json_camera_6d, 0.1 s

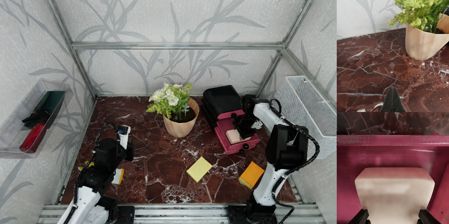R 379 121 923, -1 62 78, 25 76 -60, 57. L -168 128 771, 27 -38 88, 95 23 -20, 0. Camera 882, 0 -64 -77
{"right": {"position": [0.379, 0.121, 0.923], "rotation": [0.968, -0.189, 0.164, 0.250, 0.761, -0.598], "gripper": 0.057}, "left": {"position": [-0.168, 0.128, 0.771], "rotation": [0.125, -0.896, -0.427, 0.954, 0.226, -0.196], "gripper": 0.000}}

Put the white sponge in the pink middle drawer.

{"right": {"position": [0.378, 0.119, 0.922], "rotation": [0.968, -0.187, 0.166, 0.250, 0.765, -0.593], "gripper": 0.052}, "left": {"position": [-0.168, 0.128, 0.771], "rotation": [0.125, -0.896, -0.427, 0.954, 0.226, -0.196], "gripper": 0.000}}
